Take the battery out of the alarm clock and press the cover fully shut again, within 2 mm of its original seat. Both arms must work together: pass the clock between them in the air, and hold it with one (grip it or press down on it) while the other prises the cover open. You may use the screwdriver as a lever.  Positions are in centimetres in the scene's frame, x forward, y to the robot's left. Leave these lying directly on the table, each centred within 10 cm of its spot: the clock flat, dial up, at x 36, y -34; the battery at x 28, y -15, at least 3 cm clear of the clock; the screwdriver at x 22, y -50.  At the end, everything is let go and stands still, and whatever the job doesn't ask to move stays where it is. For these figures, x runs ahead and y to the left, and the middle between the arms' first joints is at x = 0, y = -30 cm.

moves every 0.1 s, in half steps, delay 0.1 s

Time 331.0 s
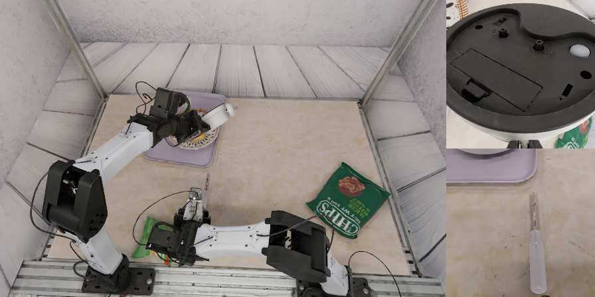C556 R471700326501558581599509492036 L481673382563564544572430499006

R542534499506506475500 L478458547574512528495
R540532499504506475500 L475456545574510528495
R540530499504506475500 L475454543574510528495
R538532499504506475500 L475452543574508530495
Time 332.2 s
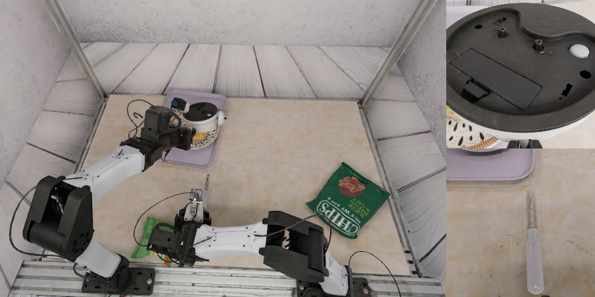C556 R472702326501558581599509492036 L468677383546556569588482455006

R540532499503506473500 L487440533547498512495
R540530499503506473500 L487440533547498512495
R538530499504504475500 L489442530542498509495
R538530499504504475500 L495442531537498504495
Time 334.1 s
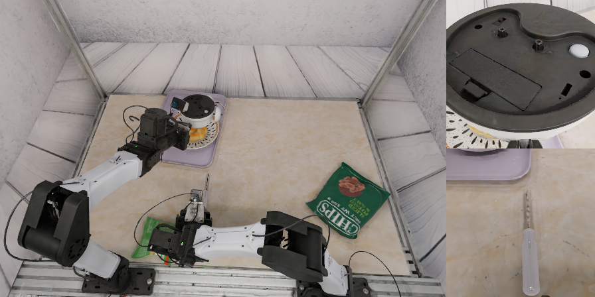C556 R473702326503557582599507491036 L465673386542548577588499453006

R532524498502504479500 L506474513513500496495
R532524496502504479500 L506474511513500494495
R532524496500504480500 L506474511511500494495
R530524497500504480500 L506474511511500494495
R530524497500502480500 L506476511511500494495
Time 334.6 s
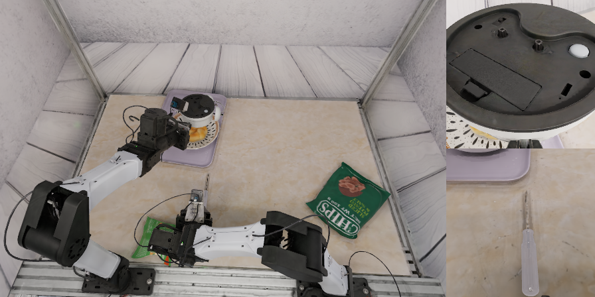C556 R473702327504557582599507491036 L465673386542548577588499453006

R530524497500502480500 L506476511511500494495
R528522497500502480500 L506476511511500494495
R528524497500502480500 L506476511511500496495
R529526503502502479500 L506476511511500496495
R528530507503502481500 L504478511511500496495
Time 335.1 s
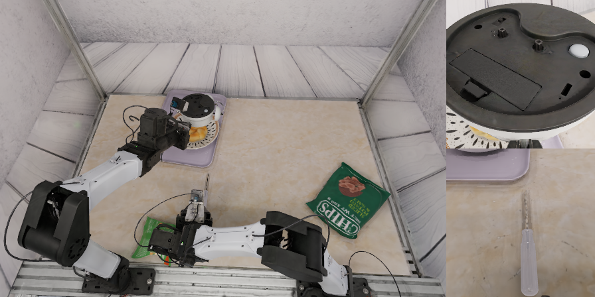C556 R473702326504557582599507491036 L465672386542547578588499453006

R528532509503502481500 L506478509510500496495
R526534512502502479500 L506480509510500496495
R527534516502502479500 L506480509510500496495
R527534518502502479500 L506480509510500496495
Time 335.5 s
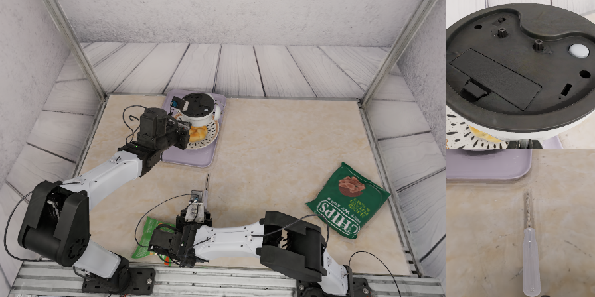C556 R473704327503557582599507492036 L465672386542547578588499453006

R527532518502502479500 L506482509510500496495
R527534518502500479500 L506482509510500496495
R529534515502500479500 L506482509510500496495
R529534515502502479500 L505482507508500497495
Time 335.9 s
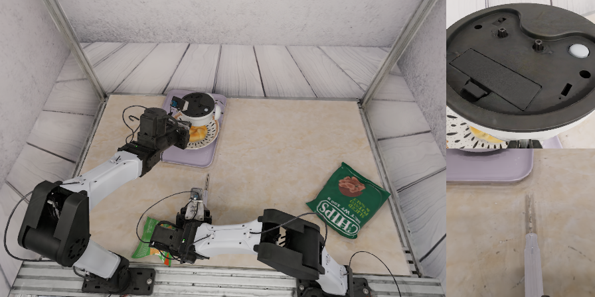C556 R473705330503556583599507492036 L465672386542546578588499453006

R527534516502502479500 L505484507508500497495
R527534516500502480500 L503486508508500497495
R527532518500502480500 L503486506506500497495
R527534518500502480500 L505488505506500497495
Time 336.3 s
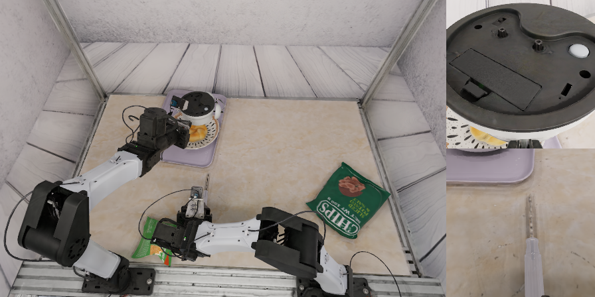C556 R473706332503556583599506492036 L465671387542545579588499453006

R529534513500502480500 L503490506
R529538513500500480500 L503490506
R529538513500500480500 L503490506
R529536515500502480500 L503490506
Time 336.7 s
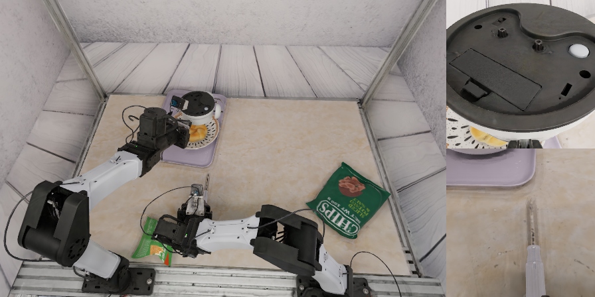C556 R473707334503555584600506493036 L465671387542545579588499453006

R527536516501502482500 L503490506
R527536516501502482500 L503490504
R527536514501502482500 L503494504
R529540513501502482500
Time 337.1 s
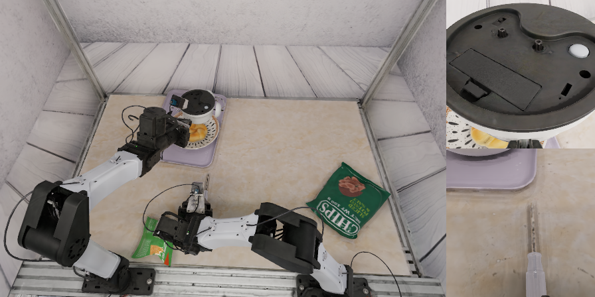C556 R473708336503554584600506493036 L466670387542543580588500453006

R528542511500502480500
R530542511500502480500
R528542509501502482500
R530544507501502482500
